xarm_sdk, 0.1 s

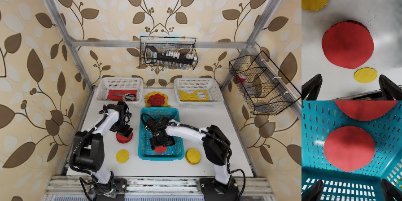R 203 1 62, -7 -3 -100, 21 -98 2, 93. L 275 252 90, -5 2 -100, -43 -90 0, 92. Camera -99 76 900, 62 -1 -79, -1 -100 0
right.set_servo_cartesian([203.2, 1.4, 62.4, 178.8, 4.1, 12.3])
right.set_gripper_position(846)
left.set_servo_cartesian([274.9, 251.7, 89.8, 180.0, 2.9, -25.2])
left.set_gripper_position(843)

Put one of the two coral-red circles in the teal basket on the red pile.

right.set_servo_cartesian([214.6, -19.9, 111.0, 179.6, 2.8, 10.9])
right.set_gripper_position(850)
left.set_servo_cartesian([265.5, 240.9, 108.8, 179.7, 3.1, -24.5])
left.set_gripper_position(850)
